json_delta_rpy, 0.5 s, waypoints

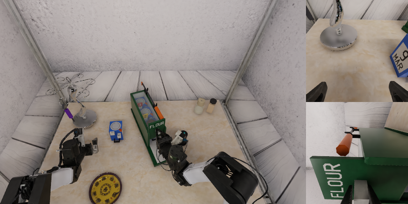R 386 -51 163, 93 36 -1, 0 -2 -100, 22. L 395 328 85, 90 3 -44, 4 -100 2, 94. Camera -75 5 863, 69 -4 -72, -4 -100 2

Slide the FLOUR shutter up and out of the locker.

{"right": {"position": {"x": -1.1, "y": -0.5, "z": 60.9}, "rotation": {"roll": 1.1, "pitch": -1.6, "yaw": -0.1}}}
